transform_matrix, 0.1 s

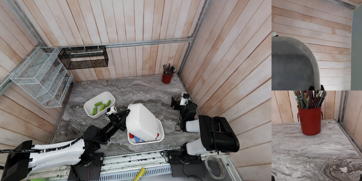R 371 -338 127, 98 -5 -18, -6 -100 -5, 95. L 173 27 308, 62 -73 27, 4 38 93, 6. Camera -88 -21 805, 63 1 -78, -1 -100 -3
right matrix: 0.176 -0.061 0.982 0.371 -0.057 -0.997 -0.052 -0.338 0.983 -0.047 -0.179 0.127; gripper: 0.095
left matrix: 0.783 0.039 0.621 0.173 0.564 0.377 -0.735 0.027 -0.263 0.925 0.273 0.308; gripper: 0.006

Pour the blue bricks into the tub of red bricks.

left matrix: 0.782 0.039 0.623 0.173 0.566 0.375 -0.734 0.027 -0.262 0.926 0.272 0.308; gripper: 0.000
